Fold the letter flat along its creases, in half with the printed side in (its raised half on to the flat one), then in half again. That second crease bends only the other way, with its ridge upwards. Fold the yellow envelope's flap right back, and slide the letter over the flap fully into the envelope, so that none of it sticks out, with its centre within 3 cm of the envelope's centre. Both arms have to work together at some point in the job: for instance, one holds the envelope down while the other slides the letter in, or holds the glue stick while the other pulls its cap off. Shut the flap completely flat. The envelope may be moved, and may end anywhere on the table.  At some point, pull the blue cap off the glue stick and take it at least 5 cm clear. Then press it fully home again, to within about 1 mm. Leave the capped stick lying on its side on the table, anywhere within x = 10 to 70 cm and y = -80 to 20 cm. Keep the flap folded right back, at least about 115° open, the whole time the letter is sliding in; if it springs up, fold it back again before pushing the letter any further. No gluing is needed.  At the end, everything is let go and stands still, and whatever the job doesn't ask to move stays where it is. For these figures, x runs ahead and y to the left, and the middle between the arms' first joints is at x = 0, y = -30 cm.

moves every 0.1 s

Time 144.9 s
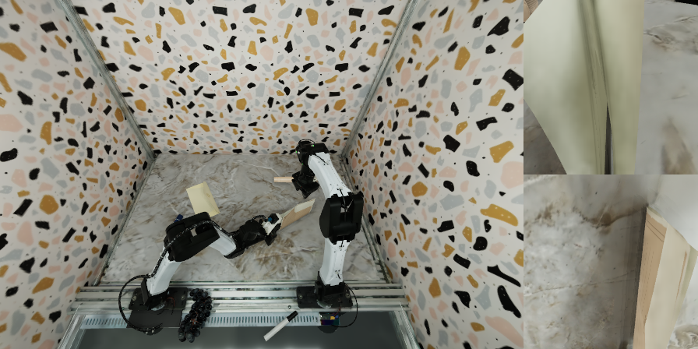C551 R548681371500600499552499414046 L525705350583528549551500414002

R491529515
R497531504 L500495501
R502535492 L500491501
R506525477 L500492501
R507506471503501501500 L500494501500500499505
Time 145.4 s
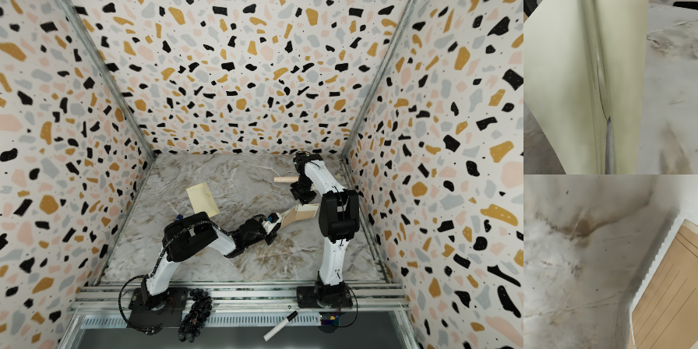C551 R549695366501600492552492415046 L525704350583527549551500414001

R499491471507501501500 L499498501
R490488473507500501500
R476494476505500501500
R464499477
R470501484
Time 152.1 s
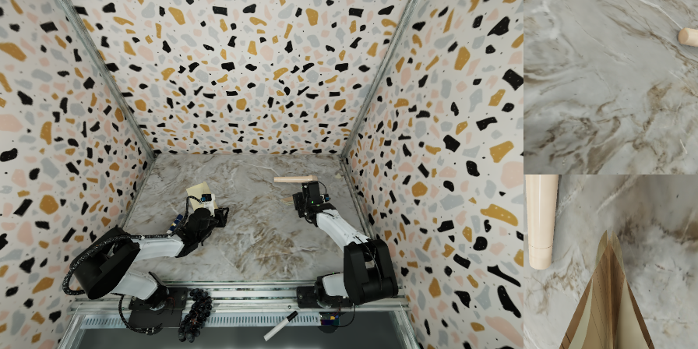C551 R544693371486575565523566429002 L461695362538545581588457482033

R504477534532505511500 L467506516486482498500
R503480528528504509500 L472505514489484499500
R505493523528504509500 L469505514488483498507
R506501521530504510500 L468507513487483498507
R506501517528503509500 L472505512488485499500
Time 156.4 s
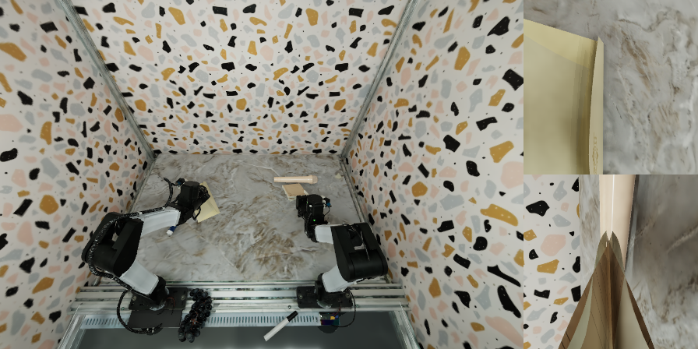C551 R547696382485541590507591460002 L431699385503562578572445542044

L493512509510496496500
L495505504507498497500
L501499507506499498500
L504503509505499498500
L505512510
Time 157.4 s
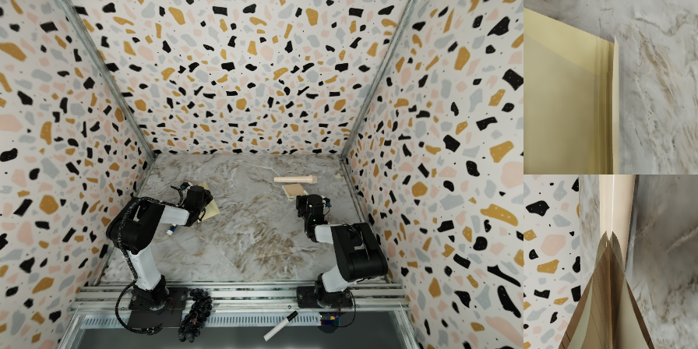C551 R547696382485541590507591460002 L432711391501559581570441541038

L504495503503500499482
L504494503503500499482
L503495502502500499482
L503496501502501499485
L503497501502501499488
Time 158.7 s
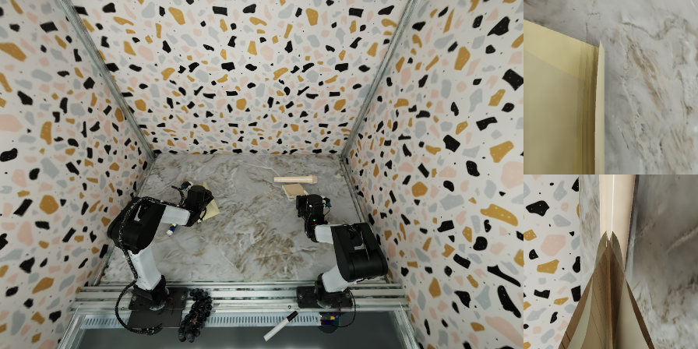C551 R547696382485541590507591460002 L435709392502556583570440539001

L537502482490508519500
L541501481488509523500
L536501482487507525500
L530501483488505527499
L524502484489504528499
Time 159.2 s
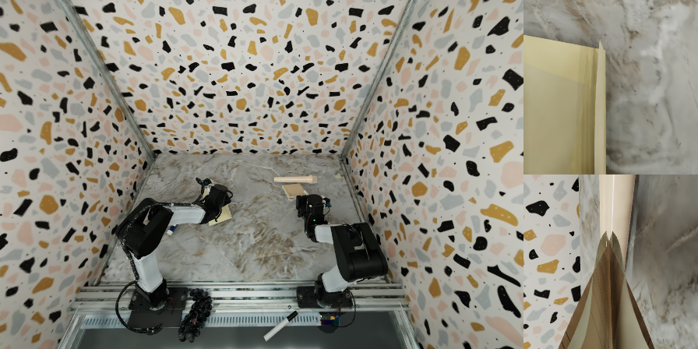C551 R547696382485541590507591460002 L455706387501563577586460532001

L521507483488503530499
L518513482487503531500
L517514482488503532499
L515512483489502533499
L513510483490502533499
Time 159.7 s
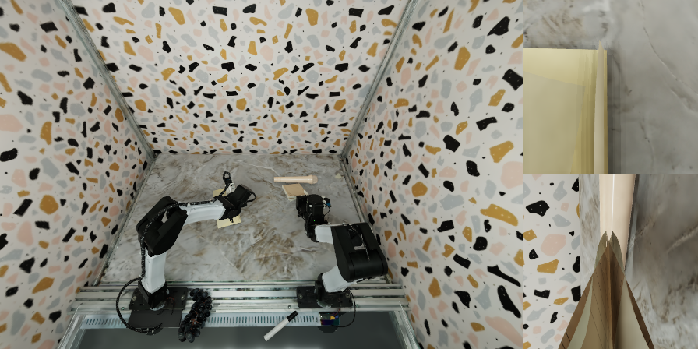C551 R547696382485541590507591460002 L470705383489569572596489526001

L511509484491502533500
L508509484491502534500
L505509484491502535499
L504508485492502535499
L501508484492502535499
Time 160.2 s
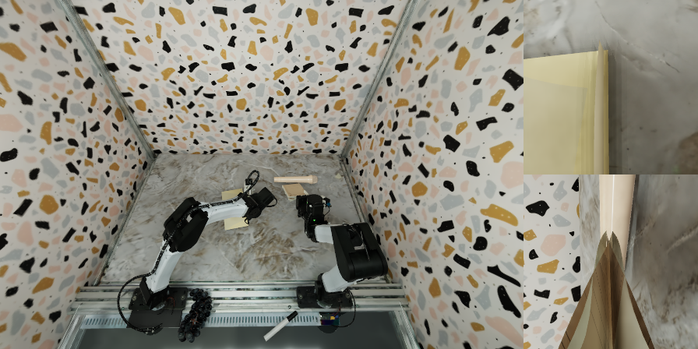C551 R547696382485541590507591460002 L483706380473568568596518520001

L497506485493501534500
L491505487494500529500
L488504490495500526500
L487503492496499522500
L490503494497499520500
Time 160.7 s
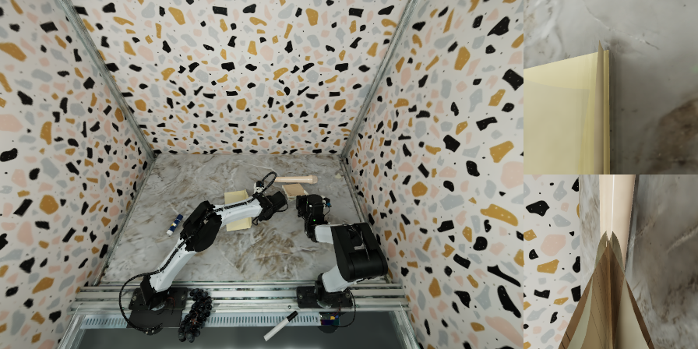C551 R547696382485541590507591460002 L487707379461565566591539516001

L492504494498499519500
L493504494498500518500
L493504494498500517499
L492504494498500517500
L490503494498500515499
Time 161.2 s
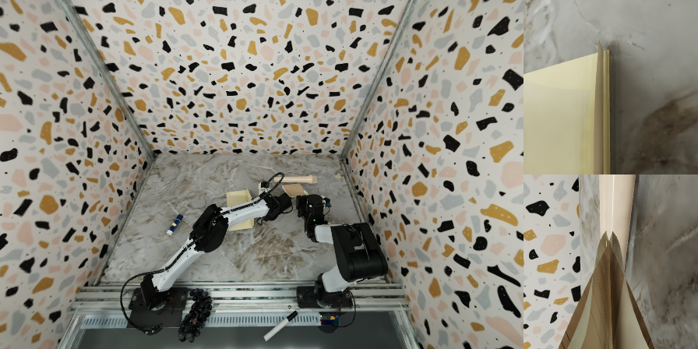C551 R547696382485541590507591460002 L490707379456561566587547515001

L488503494498500513500
L487502494498500511500
L488502495499500510500
L488503495499499510500
L488503495499499510499
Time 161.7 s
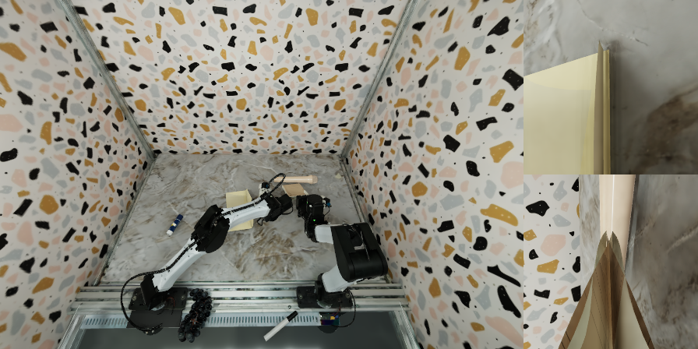C551 R547696382485541590507591460002 L489707378453560565585550515001

L490502496499500509500
L492501497499500506500
L495501498499500504500
L496501499
L498501500
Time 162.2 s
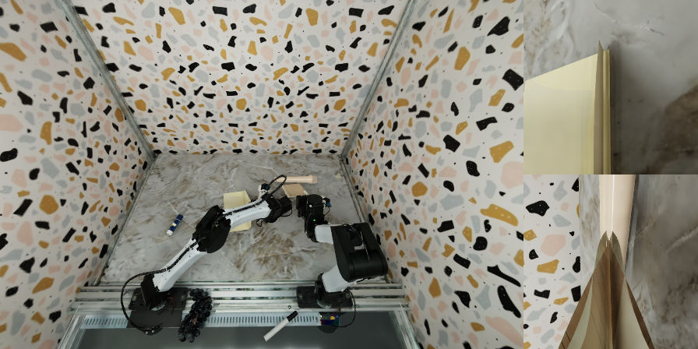C551 R547696382485541590507591460002 L487707377449557564582556514001

hold
hold
L509505501502500491514
L518508501503500483514
L523509502504500475522
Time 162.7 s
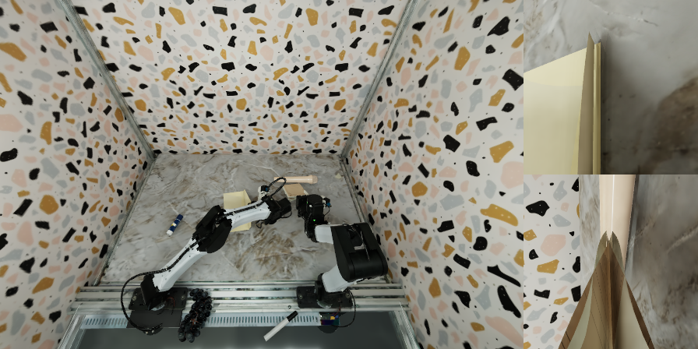C551 R547696382485541590507591460002 L487711377450557565582555515016

L528502504505500468512
L532494505506500463515
L535498506505501460509
L527502504505501460509
L521505502504502460505
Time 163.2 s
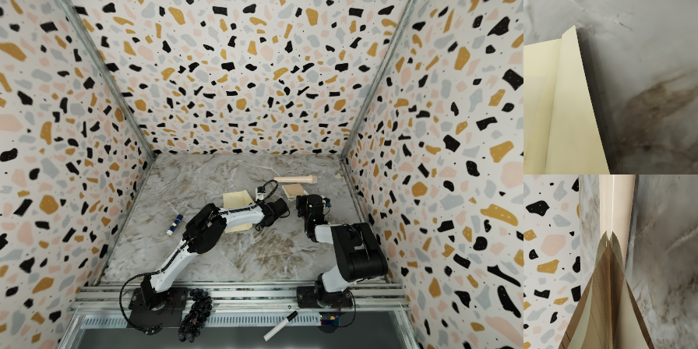C551 R547696382485541590507591460002 L491713377467563570594526520036

L520504501501503467500
L521503502499504476500
L521501502498504484500
L518501501497504487500
L513484499497504490500
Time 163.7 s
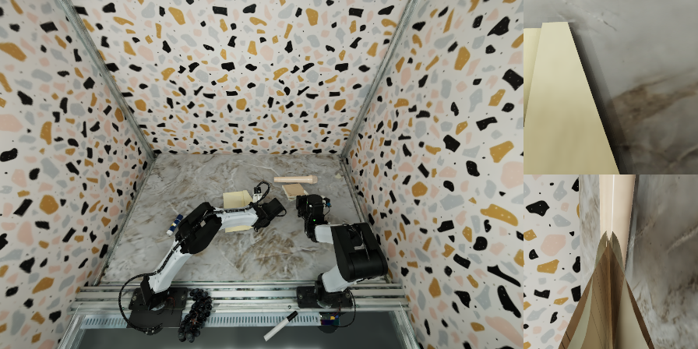C551 R547696382485541590507591460002 L493715377479566572598509520038

L510468498497504492500
L505456497496504492500
L501445498497504491500
L493444500497507487494
L485451500496509484494
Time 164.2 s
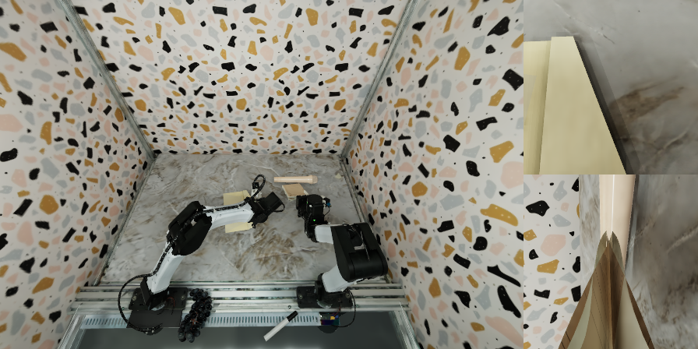C551 R547696382485541590507591460002 L491705376486571569599503517034

L473467496495511482491
L471478496494513480494
L483483497496513481500
L487481498498515480494
L488479498499516478494
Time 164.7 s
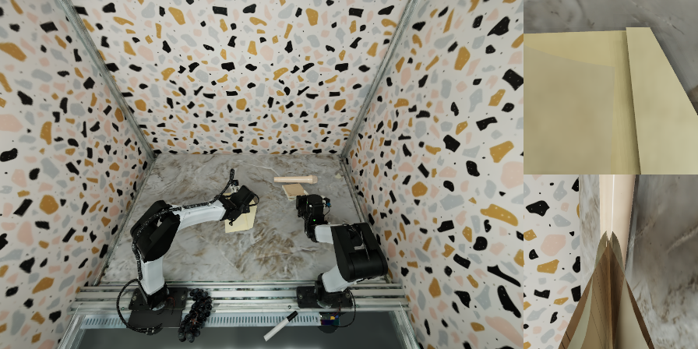C551 R547696382485541590507591460002 L474703372501580560599490511023

L489479496499515480500
L487479499500515479490
L488481500501516478491
L488486497501516480494
L490486500502514482490
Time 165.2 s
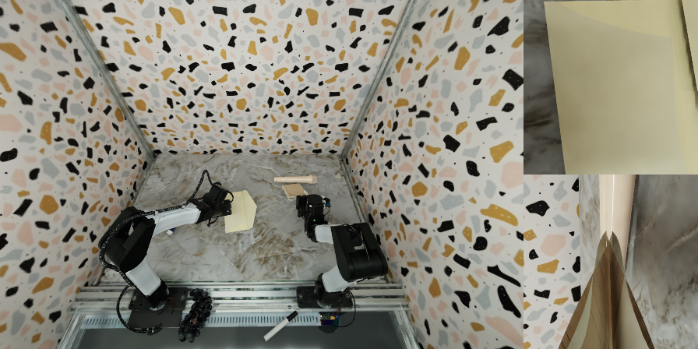C551 R547696382485541590507591460002 L459705369520583551596474505009

L497483503504514483494
L500482504505513485496
L501482504506512486500
L503481505507511488500
L505480505507510489500
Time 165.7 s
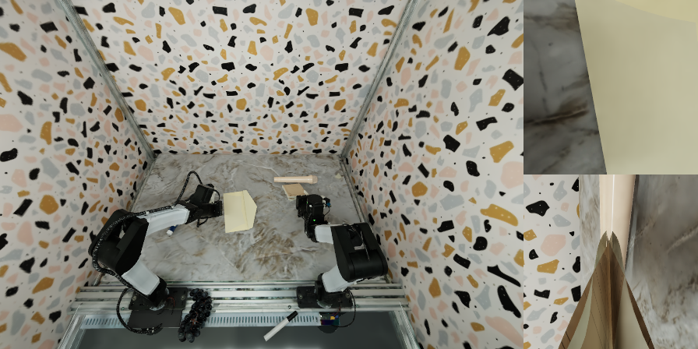C551 R547696382485541590507591460002 L453708368531583546594465500000

L505479506508509490500
L505479506508508491500
L504480506508508491500
L503480506507507491500
L505480507508507492500
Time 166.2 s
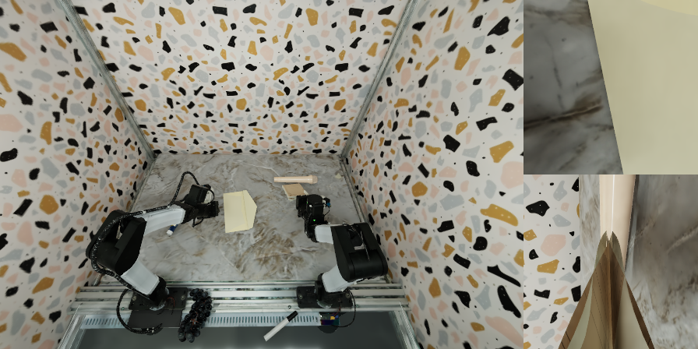C551 R547696382485540590507591460002 L451709367536582544592461498000

L507479507508506493500
L510479506509506493500
L510478507509506494500
L510478507509505494500
L509478508509505494500
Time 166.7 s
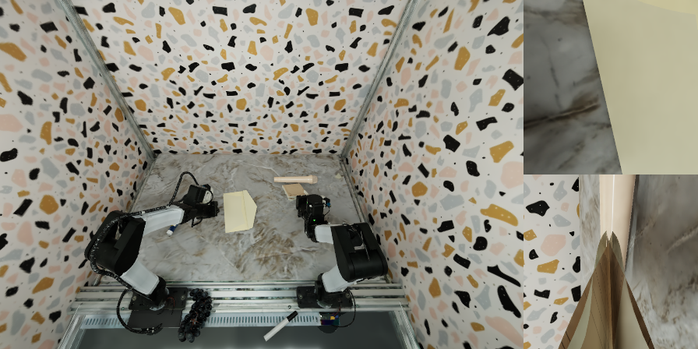C551 R547696382485540590507591460002 L451708367538581544591459496000

L508481508507504495500
L505488505505503497500
L503496502
L502498501
hold
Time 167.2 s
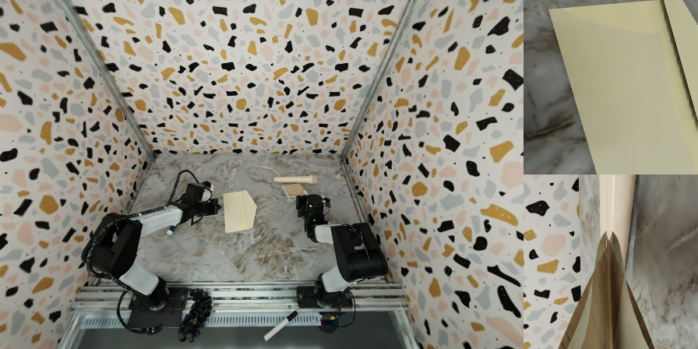C551 R547696382485540590507591460002 L453704369544576548589455490000

hold
hold
R485501498 L500512503
R470502495 L501523506
R472502496 L501524505
R472503495 L500530502
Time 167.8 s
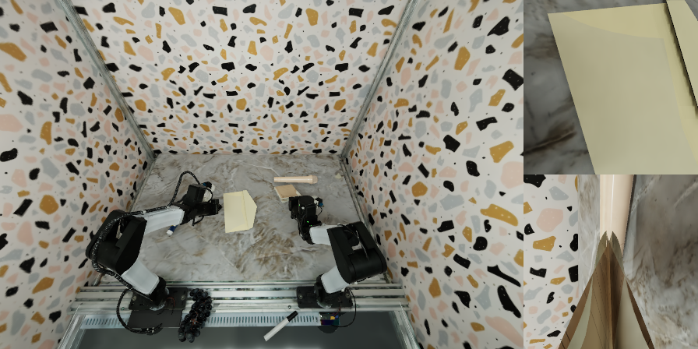C551 R538696380481541589509591460002 L453706371544575549589455489000

R473504496500505500500 L499529499
R472504496500505500500 L499526500499501500500
R468504496501505500500 L498525499
R471504496501506500500 L498523498
R474504496501506500500 L498520498
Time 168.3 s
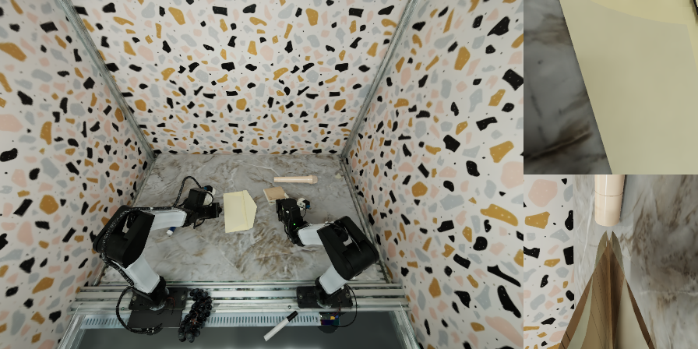C551 R524697378481541589510591460002 L453713370545575548589455489000

R472504496501507500500 L499517498
R471503496501507500500 L499514498
R472505496500507500500 L499511499
R473507495500506499500 L498512498497499501500
R473511494499507498500 L498513497496499501500
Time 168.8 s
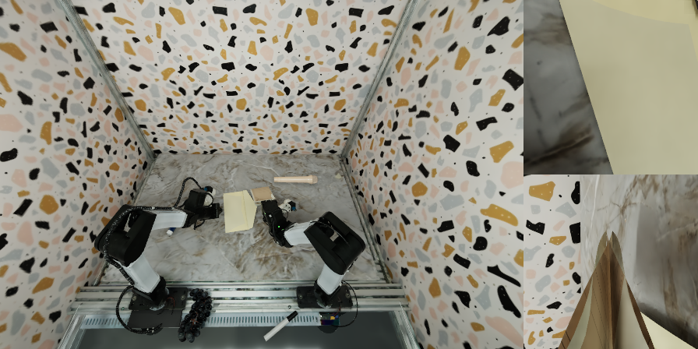C551 R506696376480538590508593463002 L453714371545574549588455488000

R477514493498506497500 L498513497496499501500
R483520494497506497500 L498511497497499501500
R492527496497506497500 L499506498
R500533497497506497500 L499503499
R503534496498505497500 L499503498
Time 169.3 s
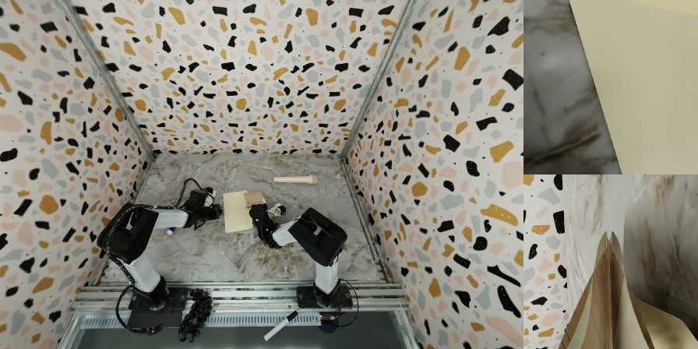C551 R498704374483541590509591460002 L453716370545575548588455489000

R505521498500504499500 L499503498
R505510498501504500500 L499503498
R505505498501503500515 L499503498
R506506497501503499515 L499503498
R506507496500503498511 L499503498
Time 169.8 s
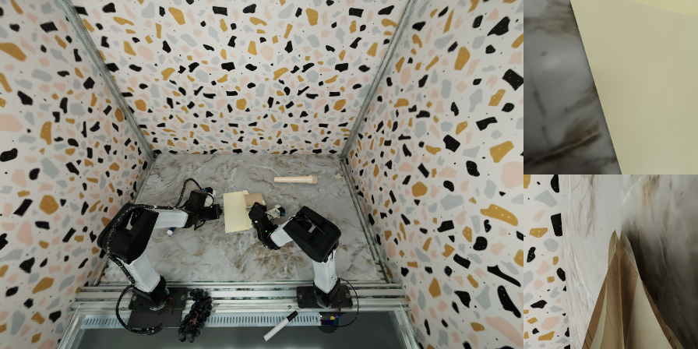C551 R498705375484539591507592462015 L453716370545575548588454489000

R507509496499503498500 L499503498
R506510495499502497500 L498503498
R506509496499501498500 L498503499
R507510487 L499503498
R507509479 L499503498
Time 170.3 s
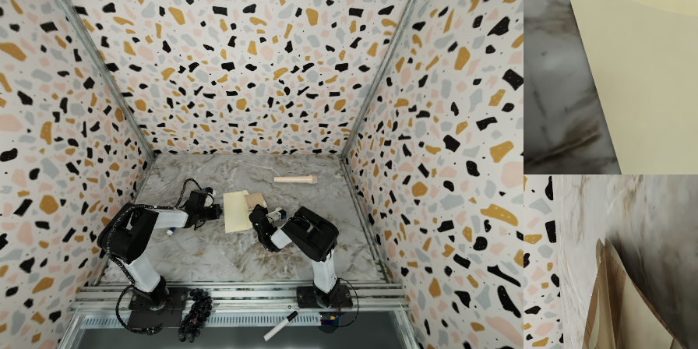C551 R500709372486540591509592461016 L453716370545575548588454489000

R508507468498500499500 L499503498
R508502463497500500500 L499503498
R506494475 L499503498
R509492489493501501510 L499502498
R513498499486501499510 L499502498
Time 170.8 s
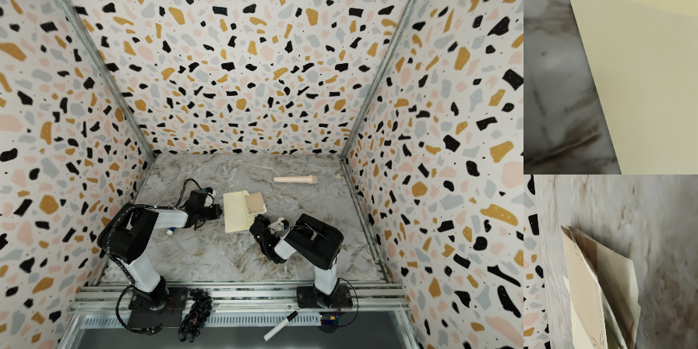C551 R502711361486545588511589457022 L453716370545575548588454489000

R516500503479500496513 L500502498
R516498507474498496509 L500502498
R515497508471496495513 L499502498
R516500504468495494509 L499502499
R516504500466494493513 L499502499
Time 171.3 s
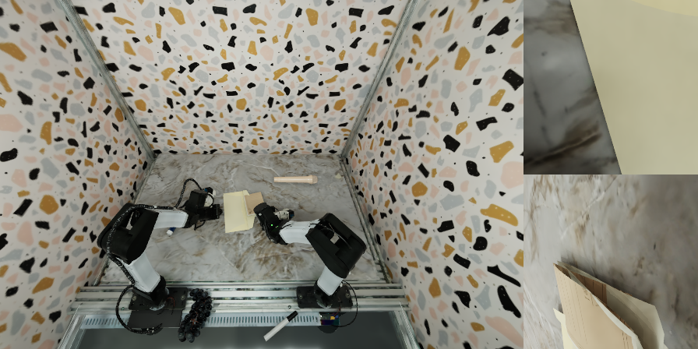C551 R508707368489565575511576435042 L453716370545575548588454489000

R515506496465493493509 L500502498
R514507496466494493515 L499502498
R513510495465494493511 L499502499
R511517494464495492516 L499502498
R511518493463497492511 L500502498
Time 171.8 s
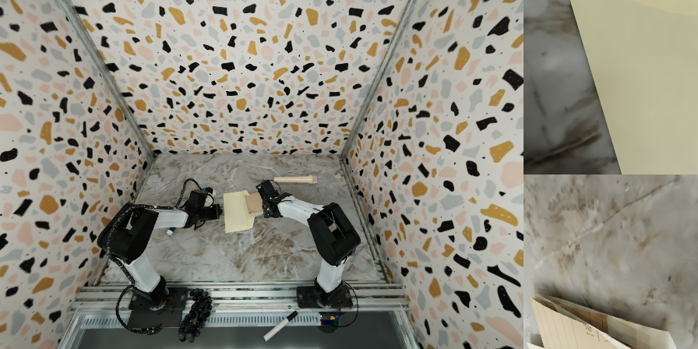C551 R511707374492587549515550415066 L453716370545575548588454489000

R510515492464498493517 L500502499
R511512491464499494511 L500502498
R511510491466499494516 L499502499
R511508490469499495511 L499502499
R510506488472499496507 L500502499
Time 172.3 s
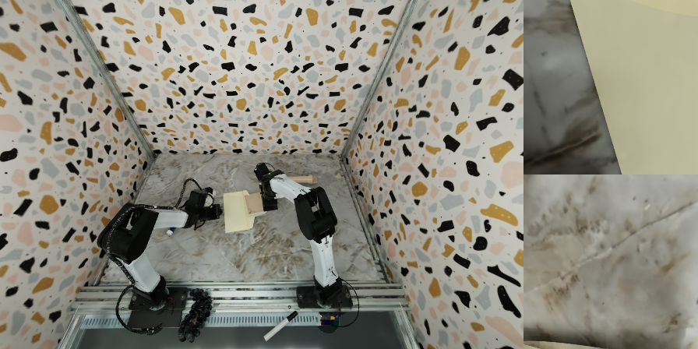C551 R511711380498598521517521404089 L453716370545575548588454489000

R510503484477499497500 L500502498
R510502483481500497505 L500502499
R509503483484500498505 L499502499
R508504486485500498500 L499502499
R507505490487500499500 L500502499
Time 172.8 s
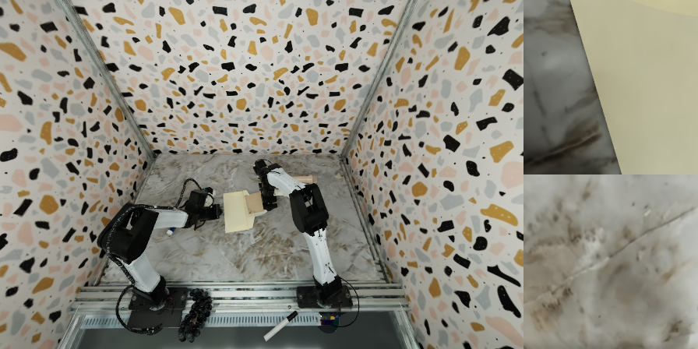C551 R511713381500600509517508402093 L453716370545575548588454489000

R507504492487500499500 L500502499
R507501490489500499500 L499502499
R507499488490501500500 L499502499
R508497485491501500500 L500502499
R508497486492501500500 L500502499
